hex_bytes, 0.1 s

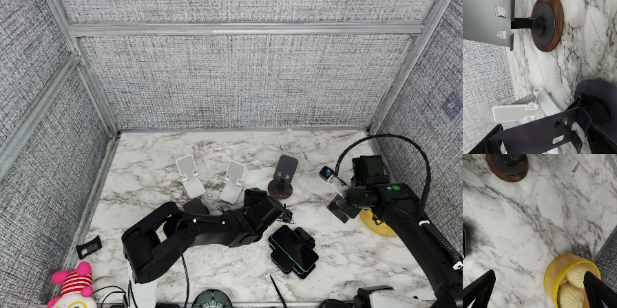R 335 727 438, -1 86 52, 68 -37 64, 92. L 74 802 468, 11 57 82, -8 82 -56, 83. Camera 896, 0 77 64, 100 1 0

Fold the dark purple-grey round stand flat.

8008008008008008000057FA8267F686D80380A47D
